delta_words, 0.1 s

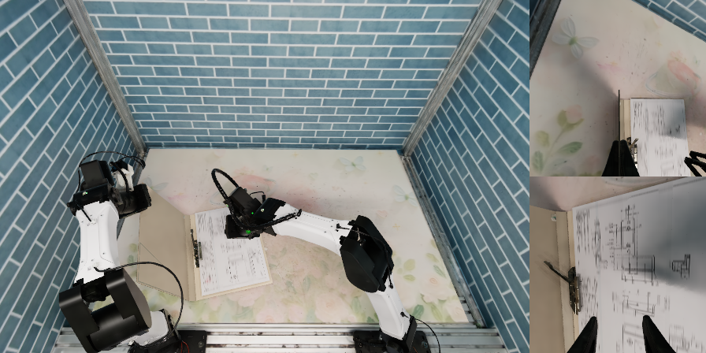R -90 808 434, -45 85 28, 89 40 21, 38. L -337 692 472, 15 78 61, 91 -34 21, 3. Camera 896, 1 78 63, 100 -1 0

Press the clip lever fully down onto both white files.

R left 35 down 6 away 17 tipnear 1 tipleft 8 close 38 L close 3
